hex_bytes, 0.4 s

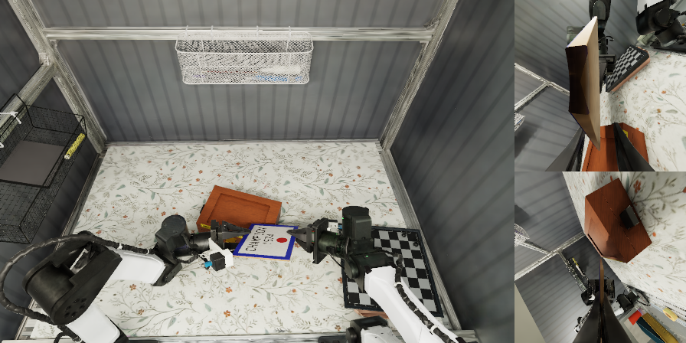R 91 722 379, -80 39 46, 4 79 -61, 4. L -32 716 359, 99 4 13, 4 80 -60, 39. Camera 882, 0 77 63, 100 0 0

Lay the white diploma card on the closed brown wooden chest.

800800800800800800FFF7EE80373C800800800953
